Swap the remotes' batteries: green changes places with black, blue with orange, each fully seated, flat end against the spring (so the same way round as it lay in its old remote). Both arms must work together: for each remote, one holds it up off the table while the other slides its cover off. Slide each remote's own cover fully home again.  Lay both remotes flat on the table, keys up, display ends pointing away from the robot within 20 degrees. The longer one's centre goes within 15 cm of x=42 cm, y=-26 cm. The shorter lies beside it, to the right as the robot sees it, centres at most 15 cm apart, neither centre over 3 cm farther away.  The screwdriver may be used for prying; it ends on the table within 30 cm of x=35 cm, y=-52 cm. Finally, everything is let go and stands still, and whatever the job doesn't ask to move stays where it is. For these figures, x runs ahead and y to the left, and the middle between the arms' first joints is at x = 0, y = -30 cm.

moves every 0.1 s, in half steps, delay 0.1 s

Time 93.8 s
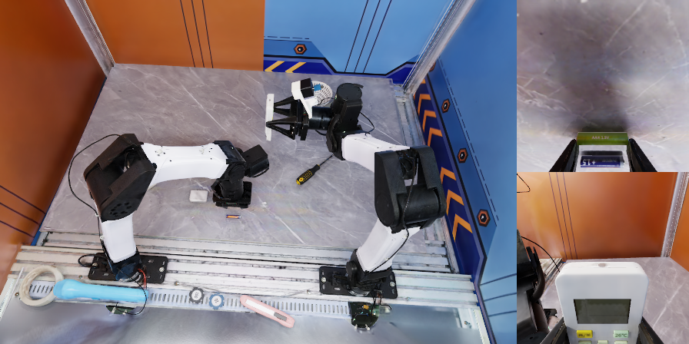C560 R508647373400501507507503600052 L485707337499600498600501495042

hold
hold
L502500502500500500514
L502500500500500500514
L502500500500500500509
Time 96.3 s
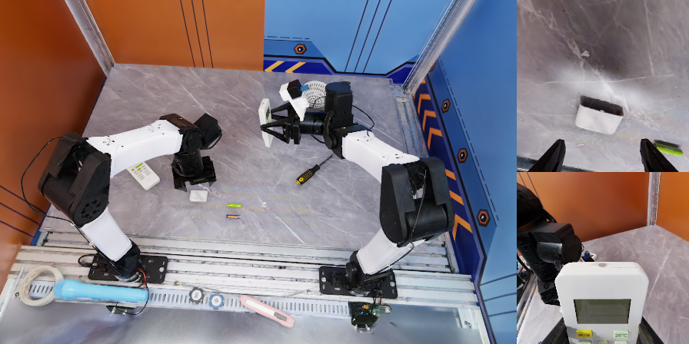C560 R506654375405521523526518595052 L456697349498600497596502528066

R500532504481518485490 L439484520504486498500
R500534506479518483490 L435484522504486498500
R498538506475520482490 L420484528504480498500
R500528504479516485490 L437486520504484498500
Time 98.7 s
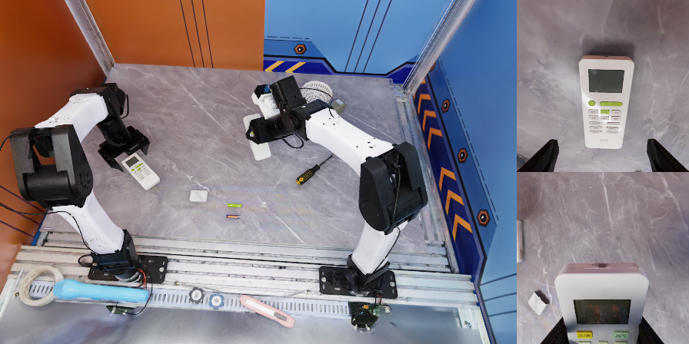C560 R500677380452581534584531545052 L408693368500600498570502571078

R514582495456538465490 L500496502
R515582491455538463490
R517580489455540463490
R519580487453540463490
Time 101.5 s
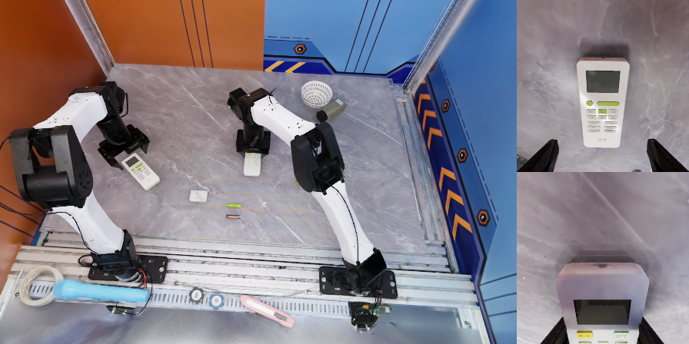C560 R499708382499600500600501493052 L408692369500600498571501571078

R506502494
R506502494
R502502496
hold
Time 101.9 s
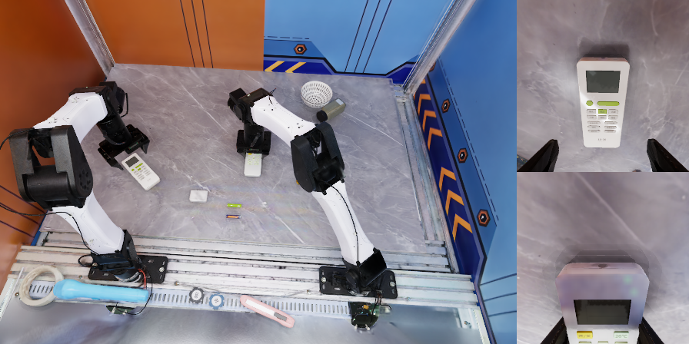C560 R499708381500600499600500493052 L408692369500600498571501571078

hold
L498524502
L498544502500502500500
L496556502
L497542508
L497538512
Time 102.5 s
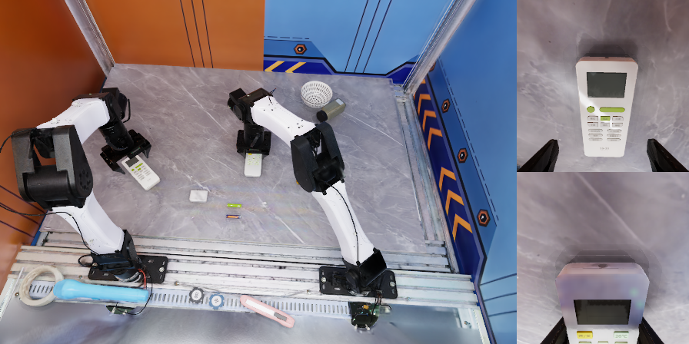C560 R499708381500600499600500493052 L408698367500600499571501571078

L497540510
L496544504
L496540502
L496536504
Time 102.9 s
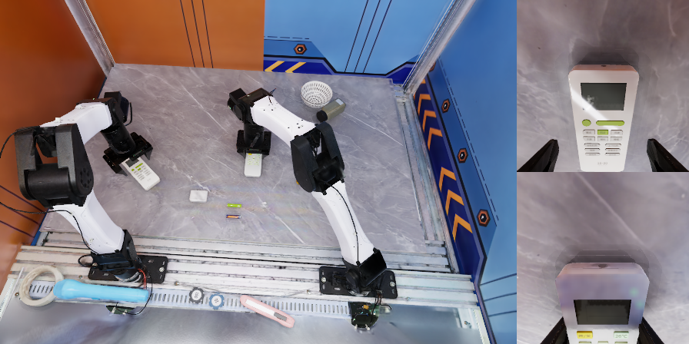C560 R499708381500600499600500493052 L408701368500600500571500571078

L496534504
L496534502
L496536500
L498532500
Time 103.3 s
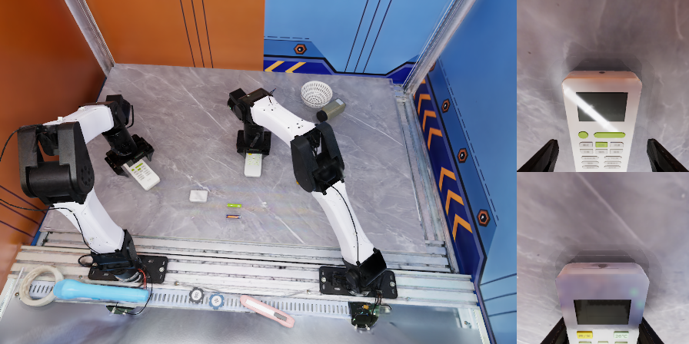C560 R499708381500600499600500493052 L408704369500600500571500570078

L498526500
L496520500
L498518498
L498518496494502498500
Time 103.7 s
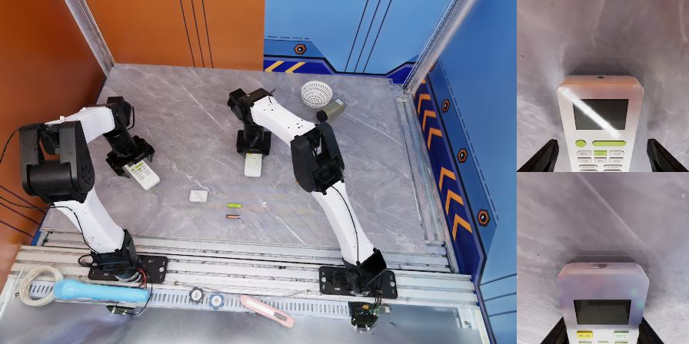C560 R499708381500600499600500493052 L408706369500600501571500570078

L498514496
L498508498
hold
hold
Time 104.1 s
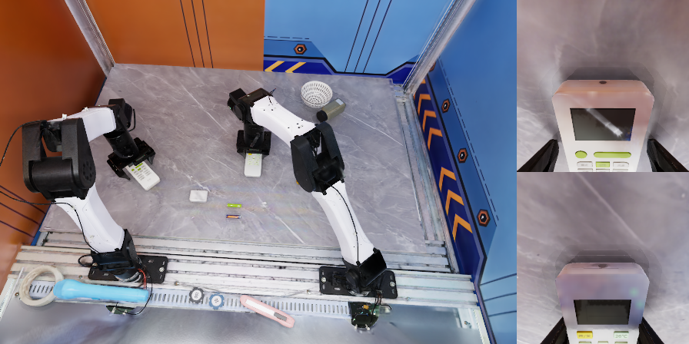C560 R499708381500600499600500493052 L408708369500600498572501570078

hold
hold
L500498502500500500460
L500498502500500500460
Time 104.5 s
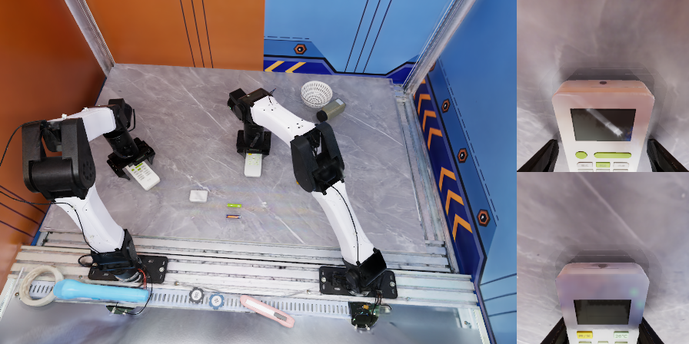C560 R499708381500600499600500493052 L408708369501600498572501570069

L500498502500500500460
L498498500500500500460
L498498500500500500460
L498498500500500500460
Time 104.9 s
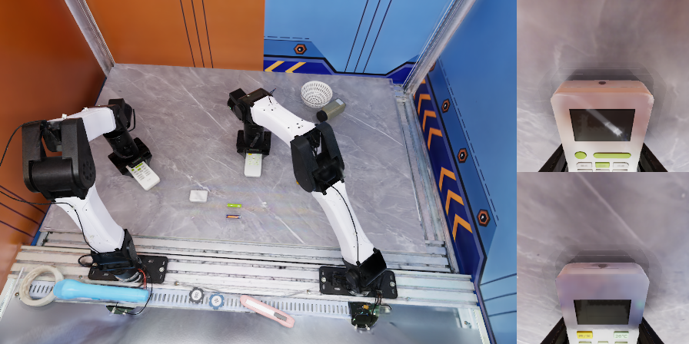C560 R499708381500600499600500493052 L408708369501600498572501570054

hold
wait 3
R500500500500500500524
R502500500500500500524
R500500500500500500521
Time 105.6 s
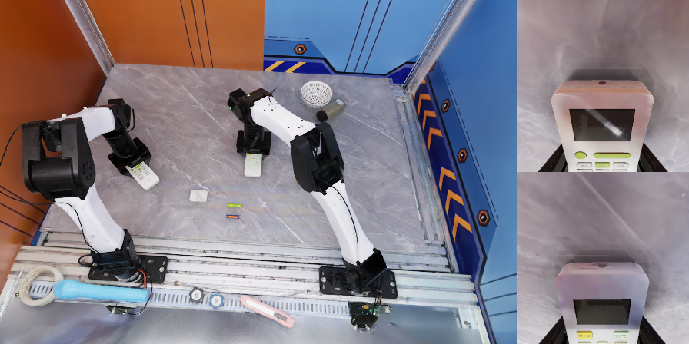C560 R500709380501600498600499493074 L408708368501600498572501570054

R498494506
R496494506
R498494506
R498494506 L504470502504502500490
R498494506 L508440503506506500490
R498494506 L512414503510508497490
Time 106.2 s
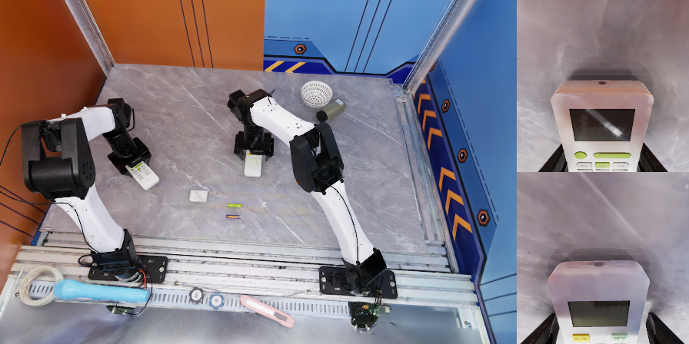C560 R500709380501600498600498493075 L408707369501600497572501570054

R498494506 L512422501510508497490
R496492506 L528428498518516493490
R496490506 L544440497523526488490
R496476506 L558448498531534484490
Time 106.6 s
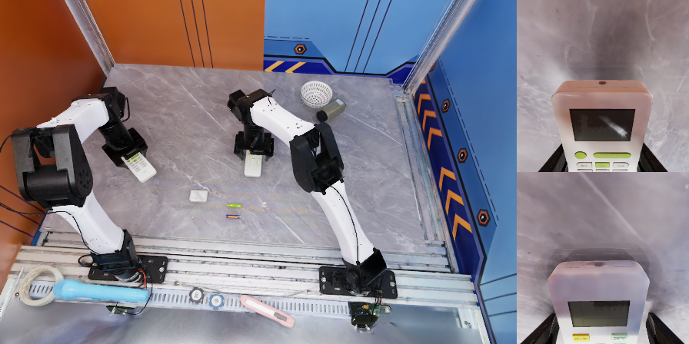C560 R500709380501600498600498493075 L409695370503600505575495566054

R496462506 L566454500535540482490
R496436506 L568462503539542479490
R493414513506500506500 L569466509541542479490
R495394514515494511500 L569464515543542479490
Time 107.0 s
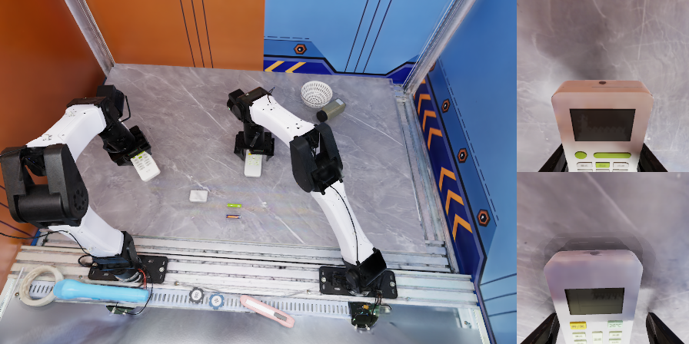C560 R500706379503600495600497493075 L416690369511598516583482552054

R499386510519488517500 L569462519545542479490
R502406506517488515500 L554468520537532483490
R499400512528482524500 L555468518537532483490
R497402516538476531500 L559464520541536483490
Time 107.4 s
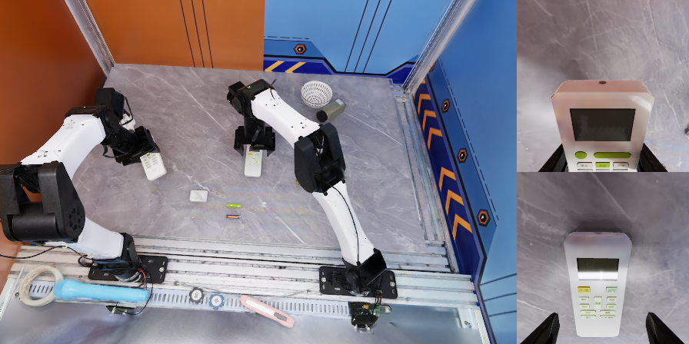C560 R500699378501600496600499497075 L423686369523593527588468535054

R495410518545470539500 L569458517545540481490
R488408537553468545500 L571452519549544479490
R481410551557468548500 L574448523553544478490
R480412554559468548500 L574448523553546476490
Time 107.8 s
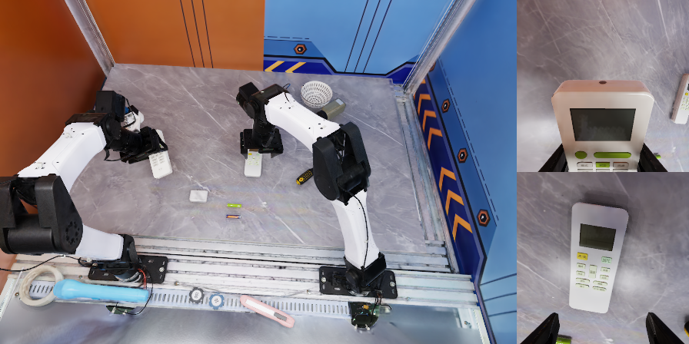C560 R504694373491599504599509510075 L430682370534587536590458515054

R477412552559466548500 L576446521553546476490
R475410550560466550500 L578442521555546476490
R475404550562466550500 L579440519557546476490
R475400550562466550500 L579438517556546474490
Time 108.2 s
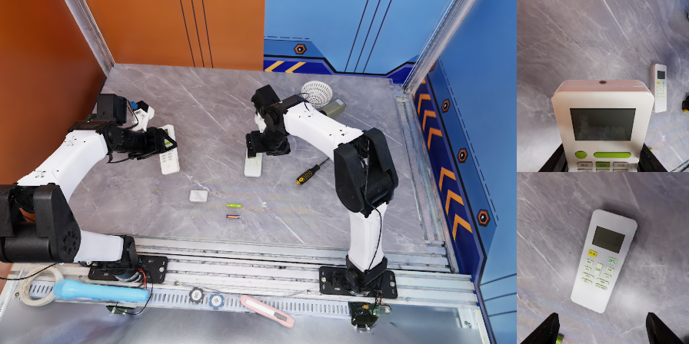C560 R505691373474595515594522526075 L439679371549576542586449491054

R475396548562464550500 L577434517558548474490
R475394546564464550500 L577432517558548474490
R479392542564464550500 L577430515560548474490
R478390538566464550500 L579430511560548474490
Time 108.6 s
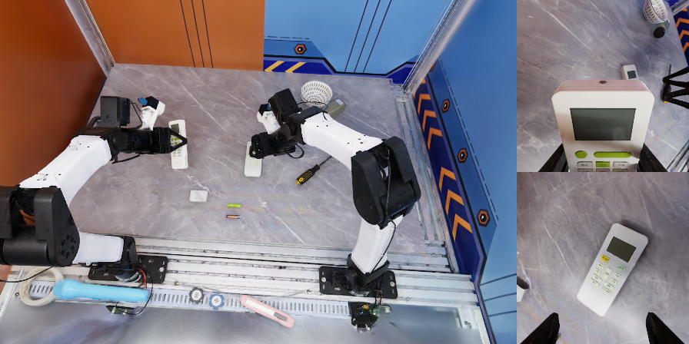C560 R506688373454585524583533544075 L448673373566561545575445464054

R478386538566462550500 L577432509558548474490
R478382536568462550500 L577434507558550474490
R480382533567462548496 L577436505556550474490
R482380529567462548500 L574438501556550474490
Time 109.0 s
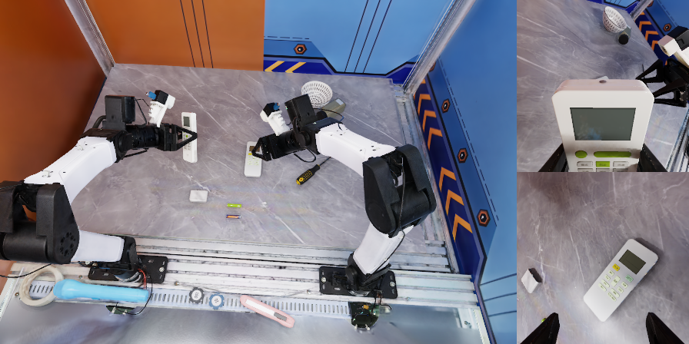C560 R506685374436572528570539560073 L457668375579545541561448440054

R484378525567462548500 L574436499558550474490
R485378521569462547500 L572434497558548474490
R489378517569462547500 L572432493560548474490
R491378513569462547500 L572428491560550474490
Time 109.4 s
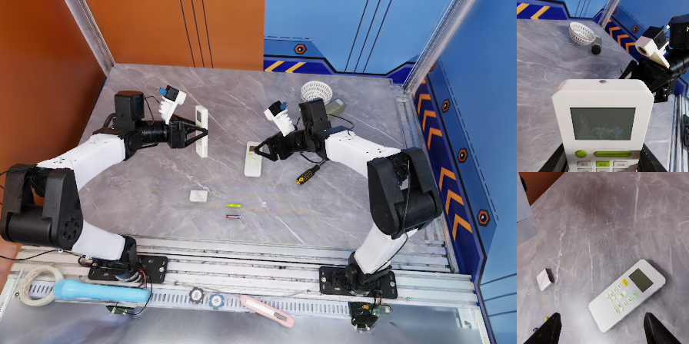C560 R506681374421555528554539575071 L466664377590531532543454422054

R493376511571462547500 L570424491562550474490
R495380508571462545500 L568420493562550474490
R496386504569460545500 L566412492566548471490
R498396502567462544500 L565412490566548471490
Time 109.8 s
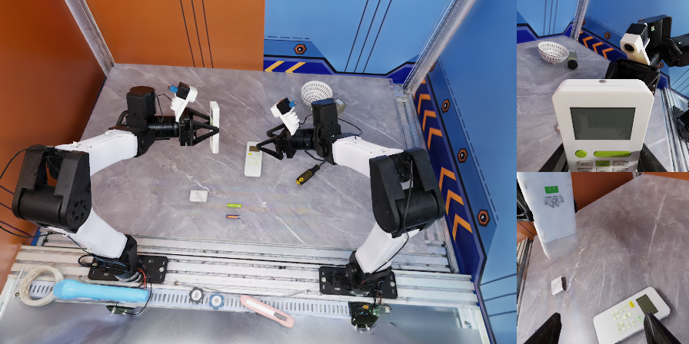C560 R506673375409533524535532588071 L476660378597517518523466409054

R500416498554470532500 L547426483555538476490
R498420494552472529500 L543432483549536479490
R498418494550474527500 L537436481545532481490
R500424496548476527500 L539438483543532481490
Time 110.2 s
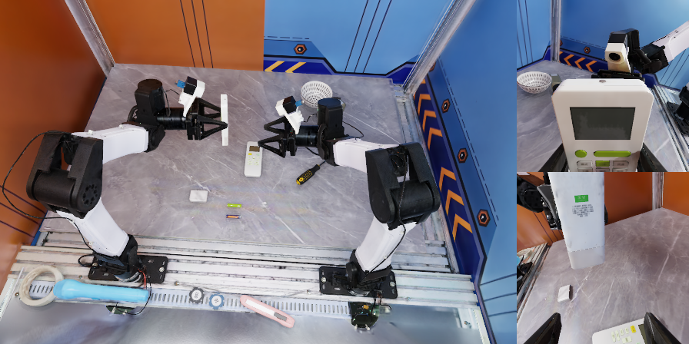C560 R505669375403520517522523595071 L481655379600507507508480402054

R504434498540484521500 L531450480535526486490
R498438498535488518500 L519458479527518488490
R494440496533490516500 L511464479522514493490
R490446499531490514500 L509468481520510493490
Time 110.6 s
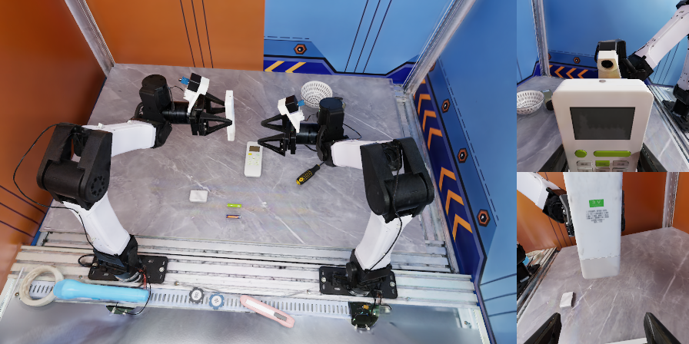C560 R504666375401510511513516598071 L485652378600502498499489401054

R488448499531492512500 L509474483516508495490
R484448497531492512500 L509476485516508495490
R482444499531492512500 L507480487514506495490
R490446501529494512500 L503482492512504495490
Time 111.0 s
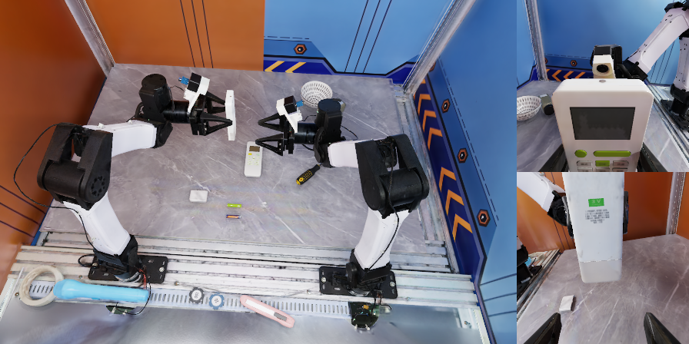C560 R502666375401507509509514599071 L485650377600501495496492400054

R496446502527496510500 L502486496508502497490
R500442504527498508500 L500492500
R502444504527498508500
R502446504526498506500
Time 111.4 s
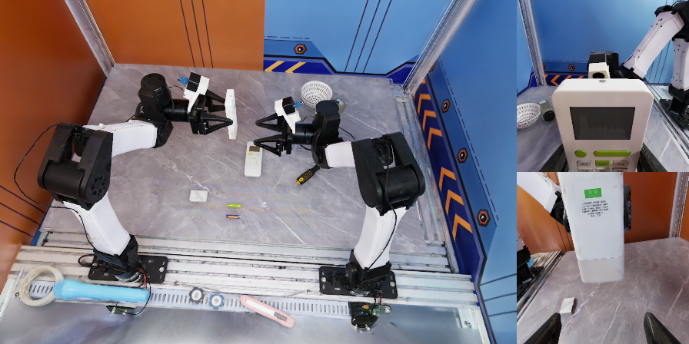C560 R501666374400505507508513599071 L486648376600500494494497400054

R502446504526498506500
R502450504524500506500
R502458502520500505500
R502468500514500503500
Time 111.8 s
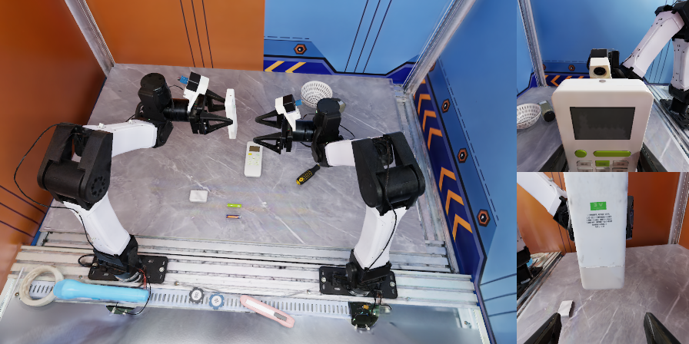C560 R500662375400503506506506600071 L486648376600500494494497400054

R502476500510500503500
R502484500506502502500
R500496500
hold
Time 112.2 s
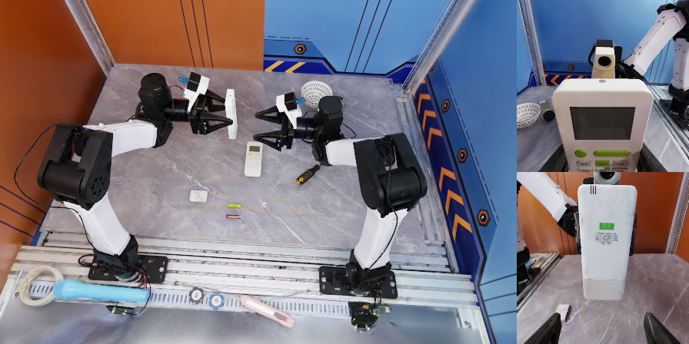C560 R500659375400501506506501600071 L486648376600500494494496400054

R500504500
R502506502
R502506502
R500506500
R500506500
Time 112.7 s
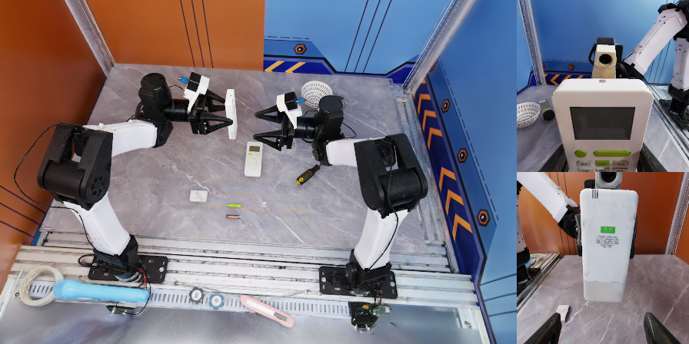C560 R500658374400501506506501600071 L486648376600500494494496400054

R500506500
R500504500
R500504500
hold
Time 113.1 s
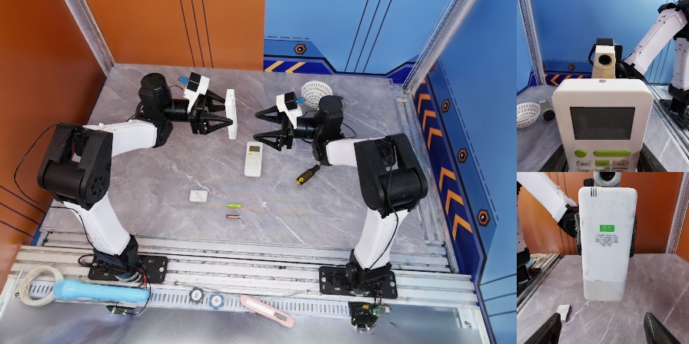C560 R500659375400501506506502600071 L486648376600500494494496400054

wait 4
R478510501
R458516503496500500500
R456516505
R455520509
